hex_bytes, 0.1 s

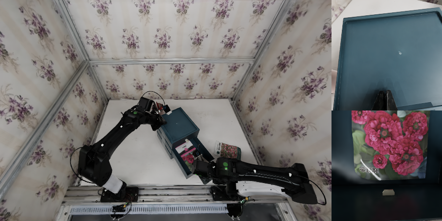R 197 770 222, -7 95 31, 86 -10 50, 14. L -10 656 463, 68 68 29, 37 2 -93, 0. Camera 889, 0 76 65, 100 0 0

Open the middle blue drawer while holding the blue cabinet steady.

7FF7FA7FE800800800FFF800800800800800800FFF
